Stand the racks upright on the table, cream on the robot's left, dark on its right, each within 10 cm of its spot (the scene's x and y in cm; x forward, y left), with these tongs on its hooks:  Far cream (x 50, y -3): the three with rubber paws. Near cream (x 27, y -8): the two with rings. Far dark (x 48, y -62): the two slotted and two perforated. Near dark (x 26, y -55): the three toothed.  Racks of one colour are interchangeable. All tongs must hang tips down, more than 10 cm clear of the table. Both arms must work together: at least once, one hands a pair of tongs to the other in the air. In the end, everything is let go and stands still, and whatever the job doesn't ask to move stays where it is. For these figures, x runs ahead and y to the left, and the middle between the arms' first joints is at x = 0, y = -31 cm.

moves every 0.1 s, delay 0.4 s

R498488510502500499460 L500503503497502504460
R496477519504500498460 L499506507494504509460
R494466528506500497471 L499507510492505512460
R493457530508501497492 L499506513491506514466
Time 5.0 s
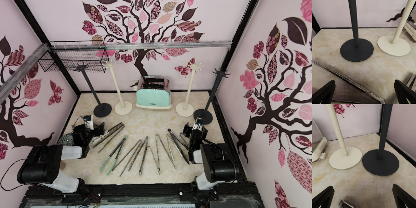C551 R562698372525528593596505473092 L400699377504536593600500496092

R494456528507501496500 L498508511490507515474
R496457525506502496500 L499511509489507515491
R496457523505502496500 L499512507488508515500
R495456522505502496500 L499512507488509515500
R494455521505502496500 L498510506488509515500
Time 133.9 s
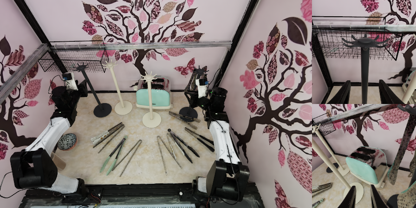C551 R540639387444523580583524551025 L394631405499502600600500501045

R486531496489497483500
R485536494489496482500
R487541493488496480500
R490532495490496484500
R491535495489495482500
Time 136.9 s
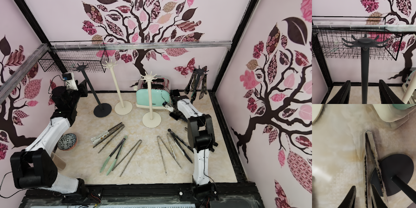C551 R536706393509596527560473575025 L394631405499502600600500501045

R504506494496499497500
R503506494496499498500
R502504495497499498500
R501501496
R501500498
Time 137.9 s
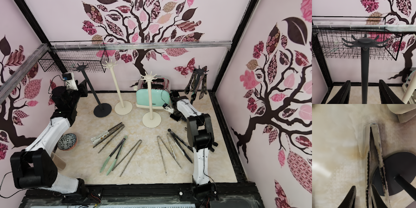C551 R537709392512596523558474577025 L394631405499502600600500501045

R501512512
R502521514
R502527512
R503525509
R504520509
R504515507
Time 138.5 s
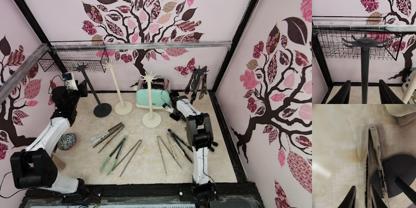C551 R537710394512597523558474577025 L394631405499502600600500501045

R504514504
R503512501
R503509499
R503508498
R503507497
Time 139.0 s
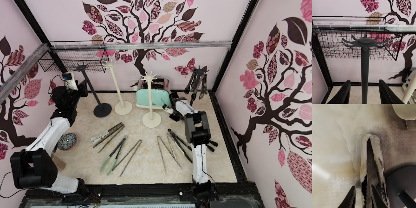C551 R537717397512596523558474577025 L394631405499502600600500501045

R503507497
R503507497
R503507497499501500475
R503507497499501500475
R503505498499501500491
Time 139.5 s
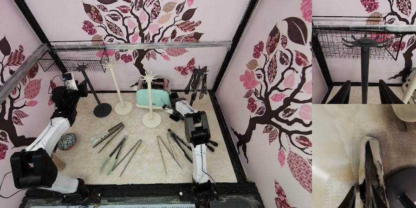C551 R537718398512596524558473577025 L394631405499502600600500501045

R502504498
R502504498
R502504499
R502504498
R502504498
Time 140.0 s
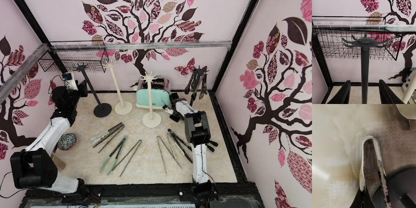C551 R537719397512596524558474577003 L394631405499502600600500501045

R500487494
R498471490
R495455487502502498498
R492439485506502496498
R491432492515505493498
R488434497522506490498
R490444499524508489498
R494452503526511489498
R498452509529513491498
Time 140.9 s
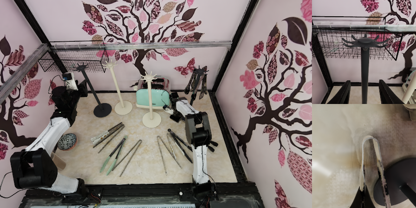C551 R537713394515596523558473577003 L394631405499502600600500501045

R499447512532515493498
R498442513534515496498
R497440513535515498498
R497440512535515500498
R497441512535516502498
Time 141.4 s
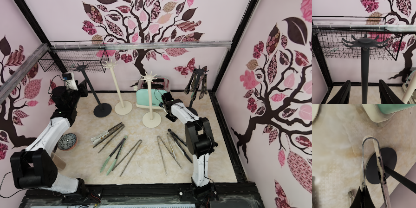C551 R533699391528586541558450565003 L394631405499502600600500501045

R498441512535516504498
R498440511536516505498
R499439509536516506498
R500438509536516508498
R500437508536516509498
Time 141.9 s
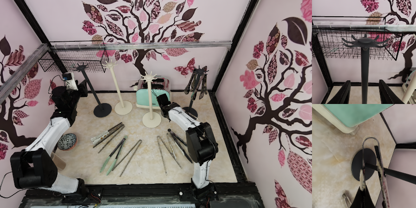C551 R532689393538571559562433541003 L394631405499502600600500501045

R501437506537516510498
R501437503536515511498
R501437500536515512498
R502436499536514513498
R502436497537514514498
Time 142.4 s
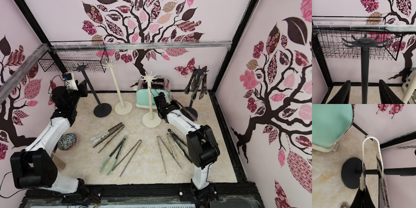C551 R531676397547550573569428506003 L394631405499502600600500501045

R503436496536514516498
R504435495536514517498
R506435494536513518498
R507433492536513518498
R510433491536513519498
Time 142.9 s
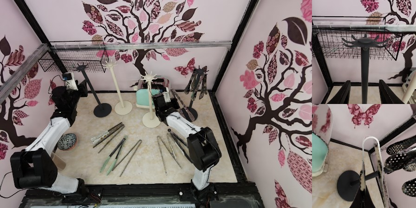C551 R531665398553531579573437476003 L394631405499502600600500501045

R512434490535512519498
R515435490535512520498
R518434489535512520498
R522433489535512520498
R527432488536512521498
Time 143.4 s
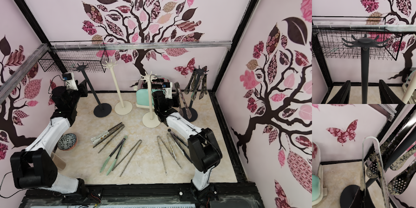C551 R533652399560515578576458450003 L394631405499502600600500501045

R527438491531510518498
R523447493526508515498
R517455494520505512498
R514461495517503510498
R512466496515502508498
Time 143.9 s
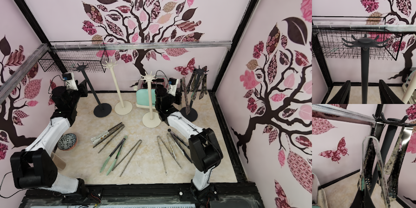C551 R538642399567504574573485434003 L394631405499502600600500501045

R511468497514502507498
R510468498513501507498
R507470498512501507498
R504472497512500506498
R502475497510500505498
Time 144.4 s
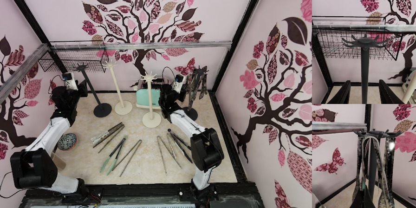C551 R544636400571500570570498429003 L394631405499502600600500501045

R501477496509500504498
R501478496509499504498
R501478496509499504498
R501479497508500504498
R501482497506500503498
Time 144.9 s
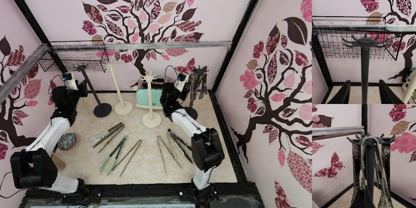C551 R546634400573499569569503427003 L394631405499502600600500501045

R501486497505500502498
R501493496
R501497497
hold
R500503499
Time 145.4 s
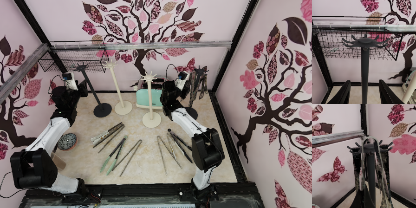C551 R546630400573497569568509428003 L394631405499502600600500501045

R499504500
R499505500
R499505500
R499505500
R499504500
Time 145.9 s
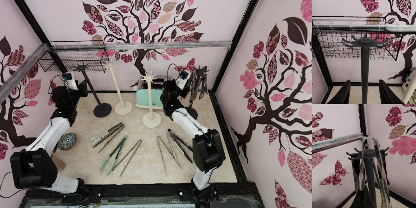C551 R547627399573495568568513428003 L394631405499502600600500501045

R500503500
hold
hold
hold
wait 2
R500500504499502500498
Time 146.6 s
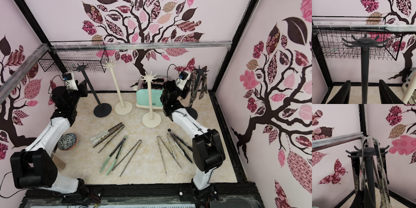C551 R547628399573496568568511428003 L394631405499502600600500501045

R501500507499505500498
R504501512500505500498
R507503516499504500498
R511509518498503500498
R514509518
R512509517
R509510516
R505509516
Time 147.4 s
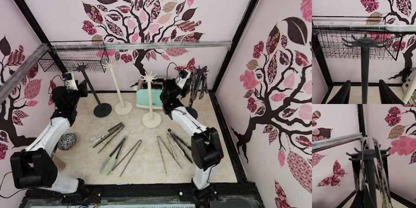C551 R548628401575496566566512426003 L394631405499502600600500501045

R503510514
R502511512
R501512510
R501513509
R501513508
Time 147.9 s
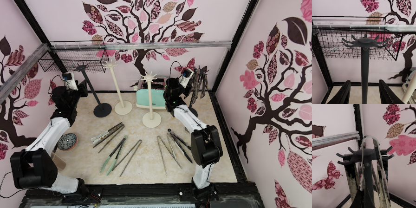C551 R553630404577496564564511424003 L394631405499502600600500501045

R501513508
R501512508
R500511508
R500510508
R500510507
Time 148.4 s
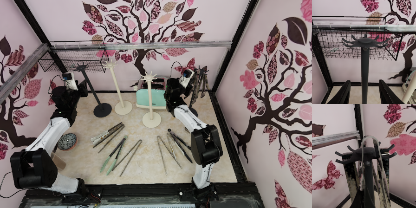C551 R553631404577496564564511424003 L394631405499502600600500501045

R500507505
R501503503
hold
hold
hold
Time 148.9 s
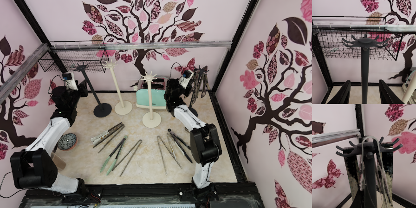C551 R553633406576497565565511424003 L394631405499502600600500501045

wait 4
R500502499 L500500512
R500505499 L500500524
R500505499500500500518 L500500534
R500504499500500500518 L501500538
R500503500500500500514 L501499537
R498502500 L501497536
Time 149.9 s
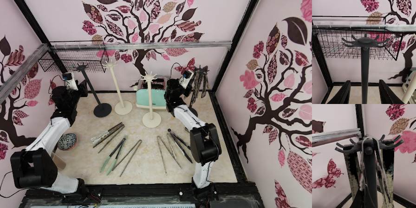C551 R554634406576497565565511425003 L394631406499502600600500501045

R487503490 L502497524
R477502481 L503498512
R469505476497498498506 L503500504
R463501473495495497506 L503498502
R470500478491492495500 L503498502500500500460
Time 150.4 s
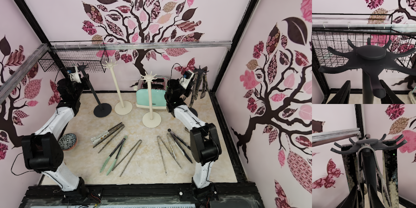C551 R554634406576496565565511425020 L393632420499501600600500501045

R478501483488490494500 L503498502500500500460
R483508488484488492500 L502499502500500500475
R481518492481486491500 L500498502500500500482
R479525493479484491500 L500499502500500500482
R478527492478484492500 L500498502501500500482
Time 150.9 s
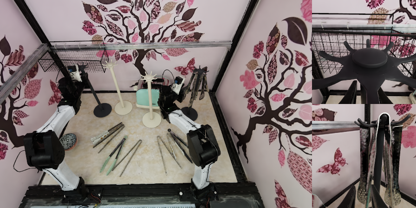C551 R543640402571499570570503429026 L393632422499502600600500501022

R480528489478484493500 L499489502503500500490
R482528487478484495500 L499480502505500500490
R484530484478484496500 L490473499506497500490
R484531482477484497500 L482466496506495501490
R485531479477485498500 L470463492508492501490
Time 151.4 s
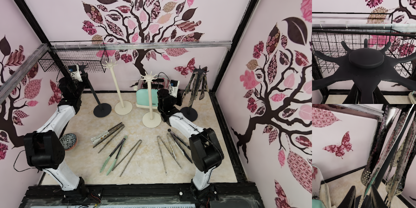C551 R537650401560511580580480443026 L393632422499503600600500501019

R485531477478485499500 L457461488509489501490
R488522480483489500500 L459460487511489501490
R489522477483490501500 L457459484511488502490
R489523476482490502500 L457457480511488503490
R490516478486491502500 L467457481511490503490
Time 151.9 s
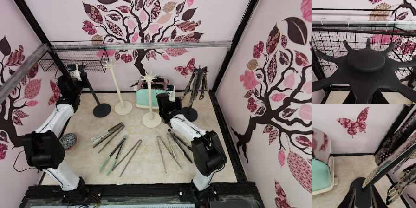C551 R533663398546532583587464466026 L391632422497508600600499503019

R491518475485491502500 L462455477511489503490
R491521472483491502500 L458454474511487504490
R492516474485492502500 L465454475511489504490
R492519470483492503500 L464456473511489504490
R492522466481492504500 L466458471510489504490
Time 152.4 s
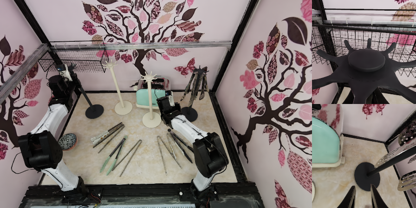C551 R530674392536550579590459485026 L376632420485508598599499515019

R492525460478492505500 L475465474509491504490
R492527457476492505500 L483472477509493504490
R493527454475492506500 L492480481508496504490
R494526451474493506500 L496486484508497504490
R495524449474494506500 L496493486507498504490
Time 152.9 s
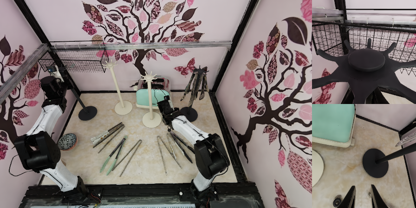C551 R528683385526568569592462503026 L363632416474509596596499527019

R495522447473495507500 L496500488506498504490
R496520446473496507500 L495499490505498503490
R497519444472497507500 L495498491504498502490
R498517445473499506500 L495498492503498502490
R499514448475500505500 L495499492502498502490
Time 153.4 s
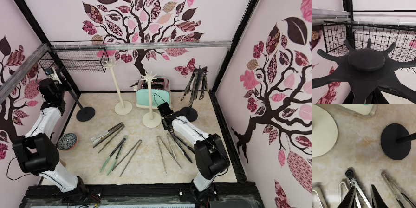C551 R524694371515587547594473521026 L362632413471506595596499529019

R501512454478500504500 L495499492502498502490
R502512461481500502500 L495499493
R503513468485500501500 L495499493
R503513473487500500500 L495499495
R503512476489500500500 L495499497
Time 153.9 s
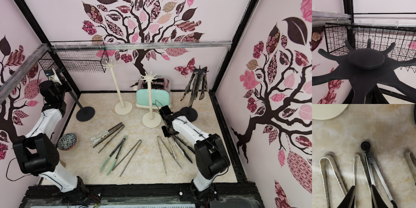C551 R522701356504598521595489529026 L362632413471503596596499530019

R503510479490500499500 L496500498
R503509480491500499500 L497500498
R504508482492501499500 L498500499
R504509481492500499500
R504507483492500499500
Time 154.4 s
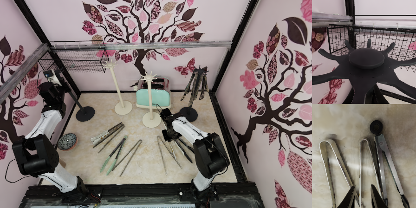C551 R522705350501600509595496530026 L361632411470501595595499530019

R504505486494500498500
R504502488495500498500
R504501489496500498500
R504501489496500498500
R504501489496500498500
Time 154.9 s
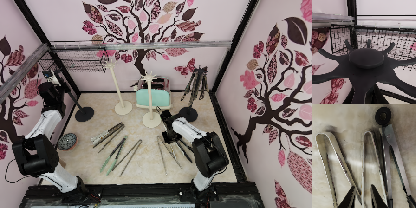C551 R521708347499600503596500529026 L360632411469501595595499531019

R504500490496500498500
R503500492497500498500
R502499495
R501499497
hold
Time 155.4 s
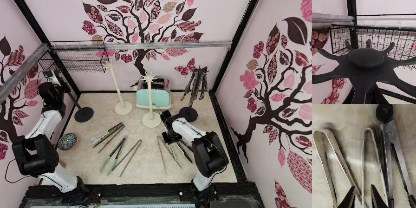C551 R522708345500600501596500529026 L360632411468501595595500532019

hold
hold
hold
L501499500500500499527
L501499500500500499527
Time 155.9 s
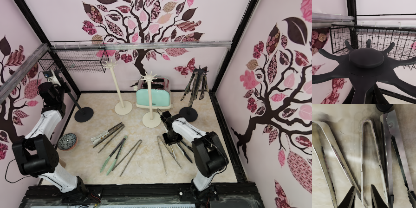C551 R523708344501600499596499529026 L360632411468501595595500532019

L501499500500500499523
L501497500
L501495500502501498500
L501495500503501498500
L501495501502501498500
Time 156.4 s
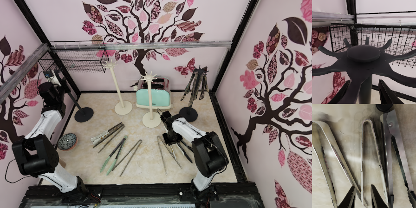C551 R523708344501600499596499529026 L360633411468503595595502532044

L501496501
L505496488
L510497475
L514500464
L517504462
L527509479499503500500
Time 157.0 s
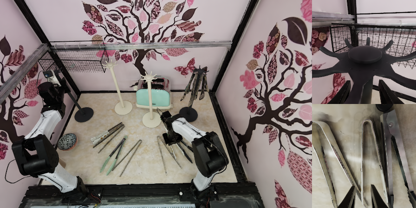C551 R523708344501600499596499529026 L360632410468503595595501532044

L537514496498505499500
L539517508497506499500
L541518513496506499500
L540516513497505499500
L540515514497504500500
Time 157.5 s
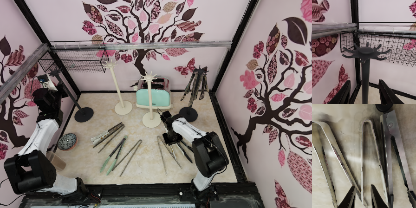C551 R523708344501600499596499529026 L365627397469499595595500531044

L542515515497505500500
L542515515497505500500
L540515516497504500500
L541514516497504500500
L542513516497504500500
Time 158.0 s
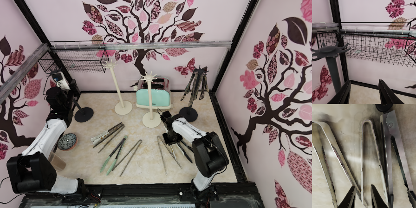C551 R523708344501600499596499529026 L383627401478499598598500522044

L541513514497504500500
L542514513497504500500
L543516512497504500500
L543517512496504501500
L544516510497504501500
